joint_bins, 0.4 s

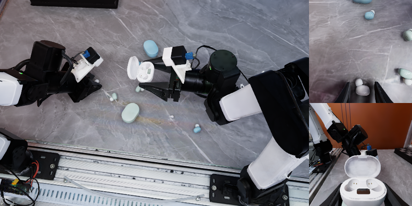R joints 29 100 25 73 -59 -2, 233 -10 148, 3 100 -1, 100 -3 1, 59. L joints -19 75 20 4 17 19, 260 160 21, 49 -48 -73, -71 -71 -1, 36. Camera -99 -70 701, 42 5 -91, 13 -99 0

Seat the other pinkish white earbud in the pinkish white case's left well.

128 128 128 128 128 128 127 128 128 128 128 128 128 99
